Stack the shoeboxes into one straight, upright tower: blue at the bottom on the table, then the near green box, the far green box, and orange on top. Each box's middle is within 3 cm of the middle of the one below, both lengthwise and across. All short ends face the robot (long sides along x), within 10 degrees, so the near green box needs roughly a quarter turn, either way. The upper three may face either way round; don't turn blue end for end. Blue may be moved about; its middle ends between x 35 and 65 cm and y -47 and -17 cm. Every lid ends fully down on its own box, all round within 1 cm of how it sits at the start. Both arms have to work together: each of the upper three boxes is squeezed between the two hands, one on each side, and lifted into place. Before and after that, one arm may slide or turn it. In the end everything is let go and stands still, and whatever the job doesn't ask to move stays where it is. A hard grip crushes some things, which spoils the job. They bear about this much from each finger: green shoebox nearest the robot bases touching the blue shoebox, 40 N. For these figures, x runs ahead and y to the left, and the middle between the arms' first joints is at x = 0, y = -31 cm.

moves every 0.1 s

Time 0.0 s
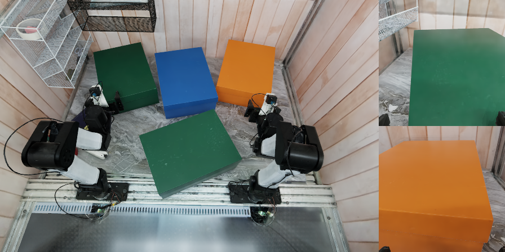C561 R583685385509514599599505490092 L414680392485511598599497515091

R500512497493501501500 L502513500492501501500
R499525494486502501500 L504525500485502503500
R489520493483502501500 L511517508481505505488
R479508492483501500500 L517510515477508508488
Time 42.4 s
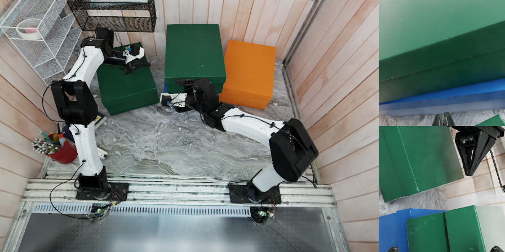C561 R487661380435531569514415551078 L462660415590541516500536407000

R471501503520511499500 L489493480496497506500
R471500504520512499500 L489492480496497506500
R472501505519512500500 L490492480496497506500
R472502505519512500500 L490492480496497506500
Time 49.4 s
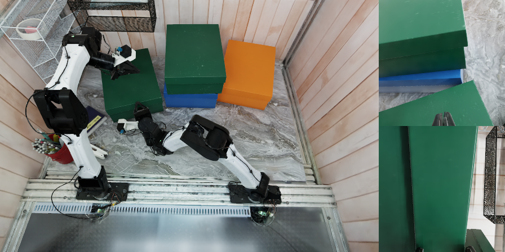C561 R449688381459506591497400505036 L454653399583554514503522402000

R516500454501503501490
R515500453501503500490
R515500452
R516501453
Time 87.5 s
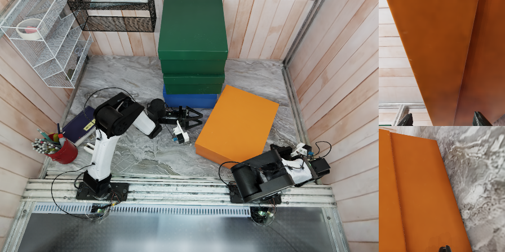C561 R591699339485548586525586456000 L519690365600499492501600502051

R491502500497500511500 L506524505495509502500
R491501500498500509500 L504524505495505502500
R492500500499499507500 L503523505495503503500
R492499500499499507500 L502523506494502503500
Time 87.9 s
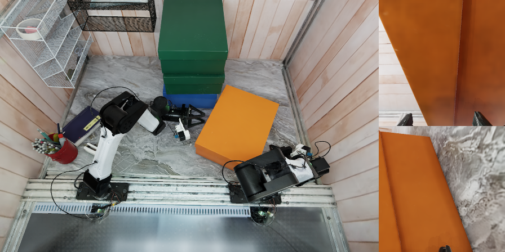C561 R591700339483549585520586454000 L521691366599497486503600503051

R492499500499499506500 L502523507494501503500
R491499501500499506500 L502525508494501503500
R491499501500498506500 L502526508494501503500
R492499501500498506500 L500525506494500503500
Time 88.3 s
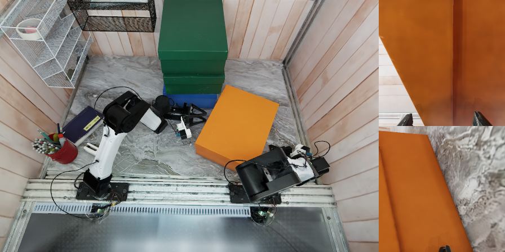C561 R590700339482550585519586453000 L523692368599496485505600503051

R492498500500499505500 L499523504494500504500
R493497500501499504500 L498521502494500504500
R493497500501499503500 L498521502494500504500
R493497500501499504500 L497521502494500504500
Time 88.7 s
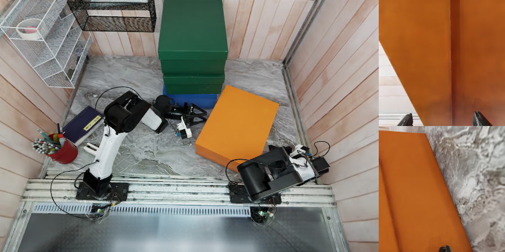C561 R590701339481550584517586453000 L523692369599496484505600504051

R493497501501499503500 L497522502494499504500
R495497501 L498520501494499504500
R496497501 L499514500495500503500
R498498500 L500507500497500502500
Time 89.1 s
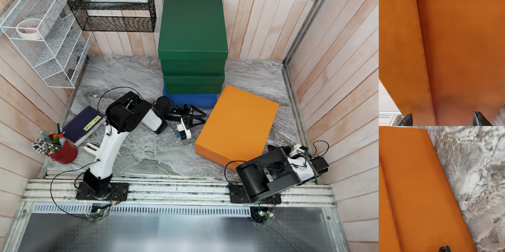C561 R589700339480550584516587453000 L523697369599498485502600499051

R498498501 L500503500
R499499501
hold
hold
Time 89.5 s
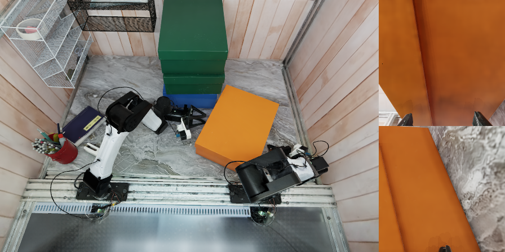C561 R589700339479549585515587453000 L523697369599499485501600498051

hold
hold
R500502501498502504500 L502500499500501499500
R500503502496504508500 L504501498500503499500
R494506504495504511500 L511502500501504499500
